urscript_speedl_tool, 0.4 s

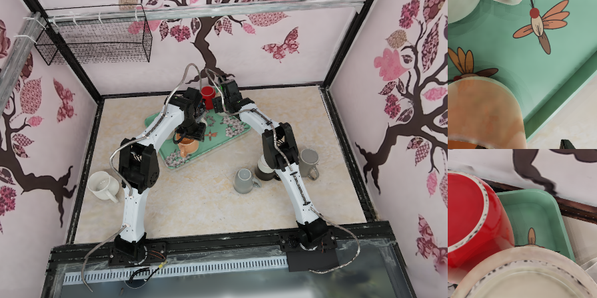R -17 886 763, -27 64 72, 94 0 35, 85. L -130 865 544, 13 99 10, 94 -9 -32, 45. Camera 956, -2 87 49, 100 2 0

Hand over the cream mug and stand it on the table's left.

speedl(in_tool([0.012, 0.002, -0.028, 0.00, 0.00, 0.00]), a=5) # right
rq_move(135) # right
speedl(in_tool([-0.001, 0.003, -0.089, -0.07, 0.12, -0.14]), a=5) # left
rq_move(129) # left
